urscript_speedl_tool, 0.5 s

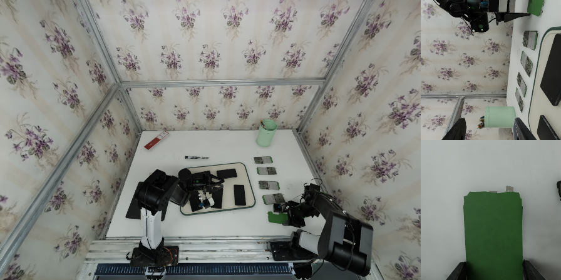R 352 885 273, -38 92 5, 13 0 99, 52. L 45 770 399, 100 1 3, -1 100 -1, 44. Camera 899, -1 75 67, 100 1 0

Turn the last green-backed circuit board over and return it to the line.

speedl(in_tool([-0.002, 0.003, -0.003, 0.00, -0.03, 0.00]), a=5) # right
rq_move(129) # right
speedl(in_tool([0.000, 0.000, 0.000, 0.00, 0.00, 0.00]), a=5) # left
rq_move(130) # left
